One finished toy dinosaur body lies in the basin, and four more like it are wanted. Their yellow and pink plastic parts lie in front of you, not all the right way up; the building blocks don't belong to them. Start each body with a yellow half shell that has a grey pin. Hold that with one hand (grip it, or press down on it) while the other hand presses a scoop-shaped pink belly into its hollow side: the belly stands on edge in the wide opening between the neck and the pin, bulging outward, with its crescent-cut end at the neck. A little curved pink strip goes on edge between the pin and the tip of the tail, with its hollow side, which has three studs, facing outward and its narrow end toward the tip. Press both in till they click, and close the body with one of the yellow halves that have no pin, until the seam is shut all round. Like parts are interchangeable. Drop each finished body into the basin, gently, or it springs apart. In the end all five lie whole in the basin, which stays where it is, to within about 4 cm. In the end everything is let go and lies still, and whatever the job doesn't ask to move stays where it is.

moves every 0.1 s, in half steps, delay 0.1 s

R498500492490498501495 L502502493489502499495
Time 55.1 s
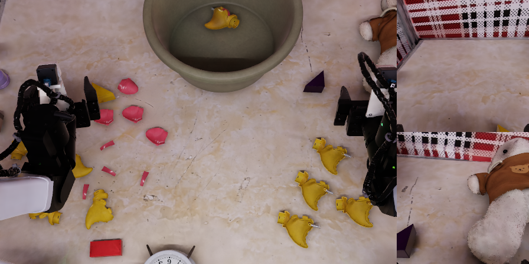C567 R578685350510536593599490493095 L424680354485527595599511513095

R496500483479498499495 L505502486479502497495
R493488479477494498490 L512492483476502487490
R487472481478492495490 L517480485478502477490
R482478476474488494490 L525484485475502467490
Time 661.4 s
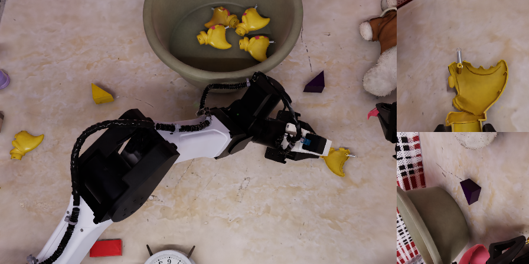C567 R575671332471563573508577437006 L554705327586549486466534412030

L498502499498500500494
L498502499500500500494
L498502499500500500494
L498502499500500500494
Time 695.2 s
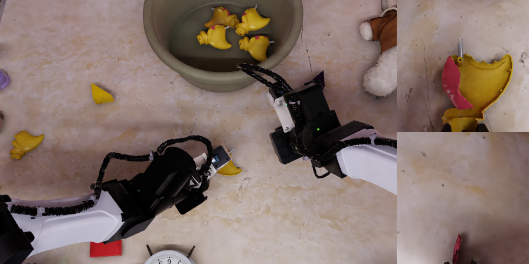C567 R537705335482589543591498541017 L494702314548573549551522417022

R493510514 L483510496499500513500
R493506512 L486508495500500508500
R493504512 L489506497498500507500
R494502510 L493504496
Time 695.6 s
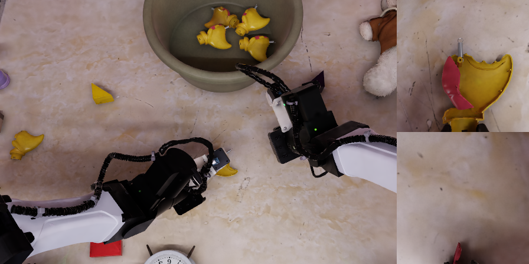C567 R536707336482588543591498541017 L493703315545575549550525417022

R494500510 L495502497
R496500507
R497500505
R497500505
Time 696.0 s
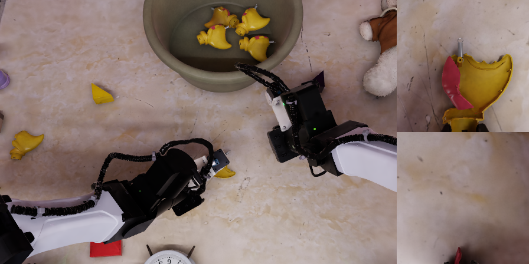C567 R536708336482588544591498541017 L492704314543576549550525417022

R497500503
hold
R499500502500500502495
R498500500500500500495
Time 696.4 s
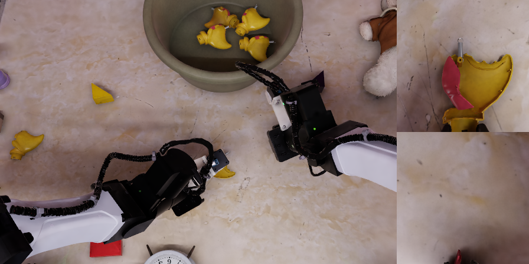C567 R536707337482588544592499540016 L492704314543576548550525417022

R500500500498500500492
R500500500498500500493
R500500498498500500495
R501502496498500500495
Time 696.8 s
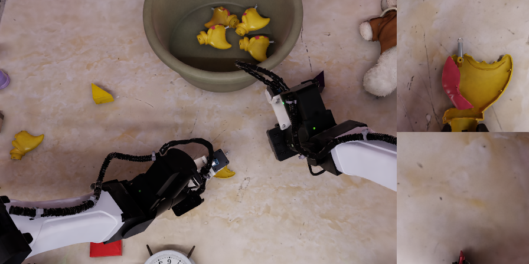C567 R535707337482587545592499540004 L492704314543576548550525417022

R501502496
R501502496
R501502496
R501502496498498499505
R501502496
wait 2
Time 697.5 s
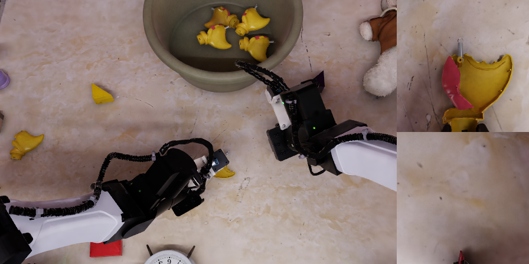C567 R535707337482588545592499540003 L492704314543576548550525417022

hold
R512486472496498499500
R522472447491498498500
R534458413492496500500
R539450393497496505500
R527446394504494509500
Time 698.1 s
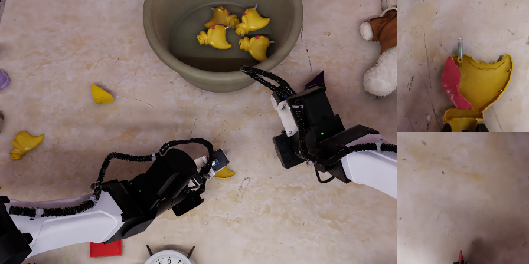C567 R539703330482589542592500540003 L492703314543576548550525417022

R511446402511494512500
R465432428524492523500
R425422440533488531500
R391432459530484536500
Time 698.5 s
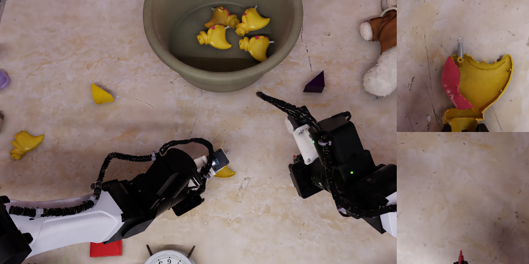C567 R538692315473583548589503545003 L492703314543576549550525417022

R376444474526484539500
R385474500518488532500
R397494518513494526500
R412514545508500516500
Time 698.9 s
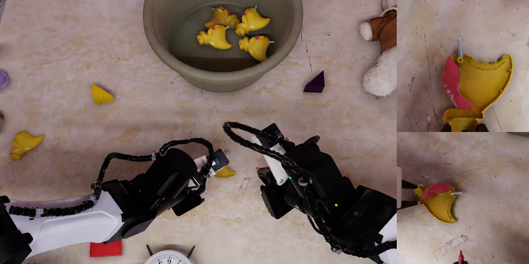C567 R520687308455574550582511557003 L492703314543576549550525417022

R417512562510502514500
R434508564511504512500
R451514551508504508500
R471510532508504506500
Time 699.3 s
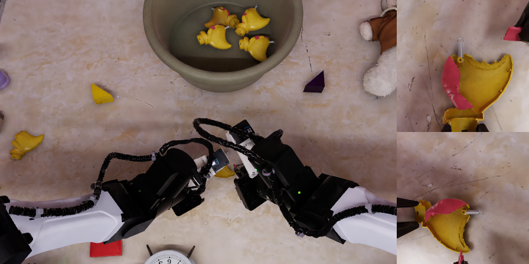C567 R511696314456576547581512557003 L492703314543576549550525417022

R483506523505504505500
R486490518508502508500
R486482518510502508500
R486480518510502508500
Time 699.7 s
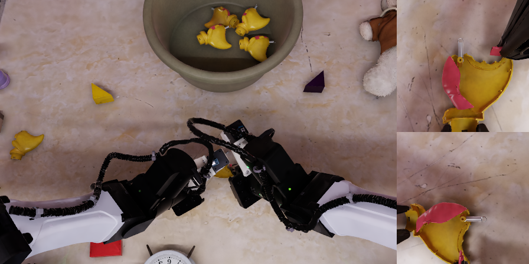C567 R510700315457578546581512557003 L492703314543576549550525417022

R487482516508502508500
R489484515508502506500
R489484515508502506500
R491486513508502506500
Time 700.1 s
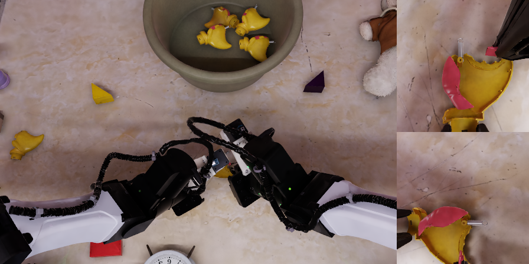C567 R509699316456576547581512557003 L492703314543576549550525417022

R494488510505502505500
R498494507
hold
hold
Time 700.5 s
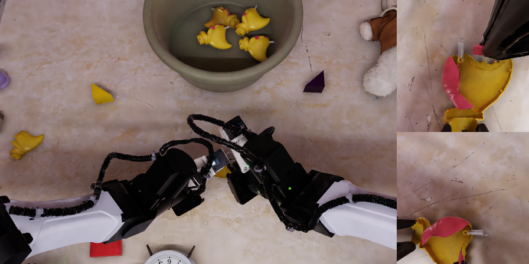C567 R508698317454574549581513557003 L492703314543576549550525417022

hold
hold
R501504498500510502500
R501506498501518504500
R501510498503522505500
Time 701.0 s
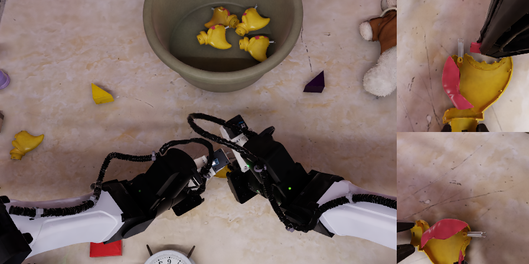C567 R508697318455573551583513555003 L492703314543576549550525417022

R503518497501520504500
R507518494500514502500
R507516494500510502500
R508512492500506500500
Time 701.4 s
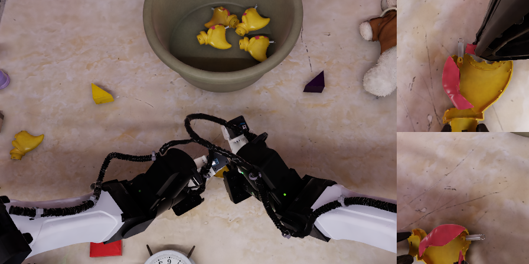C567 R507698318458571556587515547003 L492703314543576549550525417022

R506512490
R506512490
R506512490
R506512490
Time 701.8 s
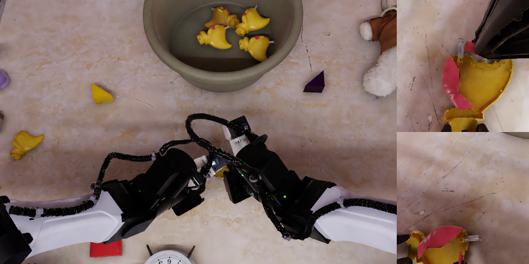C567 R508698318458570557588515545003 L492703314543576549550525417022

R504510493
R503506495
hold
hold
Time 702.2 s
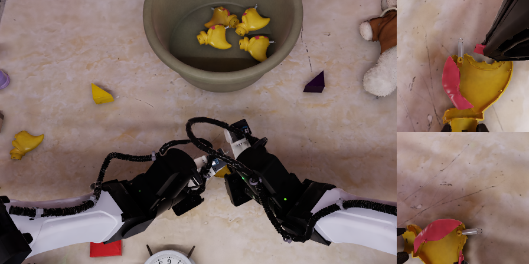C567 R508700317459571557588514545003 L492703314543576549550525417022

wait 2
R498502500
R496504501
R496506501
R499506502
R497506505
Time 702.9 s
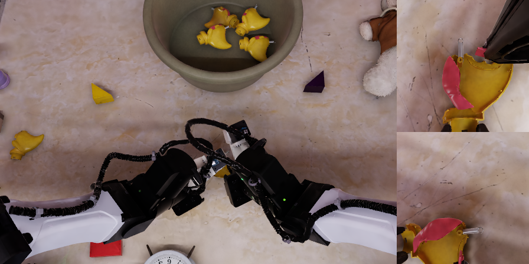C567 R508700317459572556588514546003 L492703314543576549550525417022

R497506505
R497510505
R497510505
R499512504
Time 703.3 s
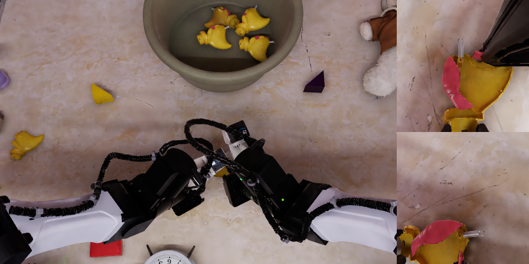C567 R508702318459571557588514546003 L492703314543576549550525417022

R499514504
R499514502
R499518502
R507526494495500495500
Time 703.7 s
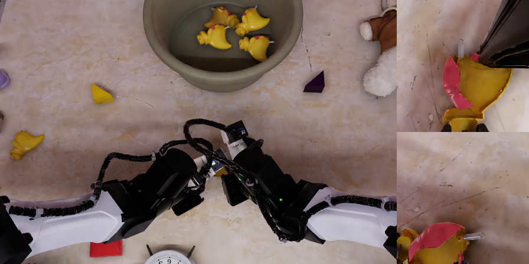C567 R507703319458571557588515546003 L491703314542576549550526417022

R515534486492500492500
R524540480486498487500
R530550472483498484500
R528548472483498484500
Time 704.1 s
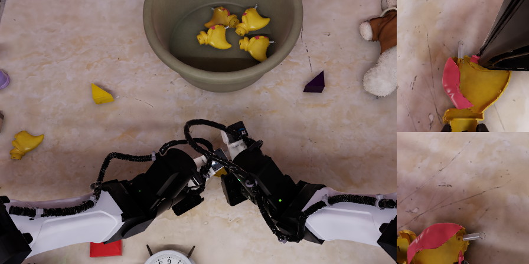C567 R507704319458570558588515545003 L491703314542576549550526417022

R528548472483498484500
R528548472483496482500
R528548472483496482500
R528548472483496482500
R528546472483496484500
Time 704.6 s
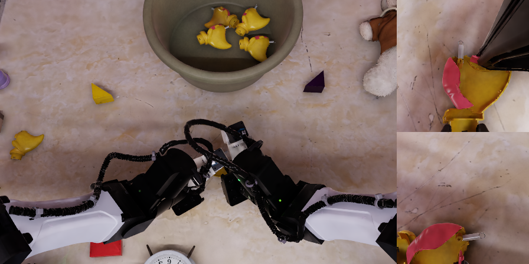C567 R507704319458570558588516544003 L491703314542576549550526417022

R528542472485496483500
R525534475488496484500
R525534475488496484500
R525534477488496484500
R525532477488496484500 L496500501
R525532477488496484500 L496500501
R523532476488496484500 L496500501
R523532476488496484500 L497500503
R523532478488496484500 L497500503
R525532477488496484500 L496500501
R525532477488496484500
R515520484491498490500
R506510492497498495500
R505506495498500499500
R502502500500500500500
hold
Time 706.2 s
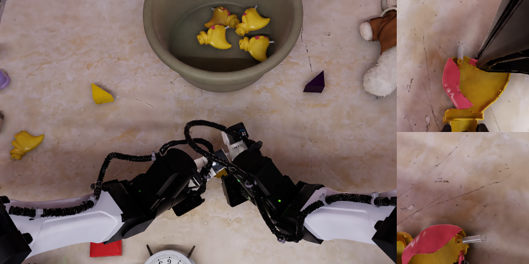C567 R507705318459571557588516544003 L492703314544576548549525416022

hold
R503504497
R503504497
R503504497
R503504497
R504504499
R502502500
hold
R509518487492498494500
R519534477486498487500
R525542469482498484500
R530552464479498481500
R537560458476496477500
R543568450471496474500
R543568450471496474500
R543568450473496474500
R543566450473496476500
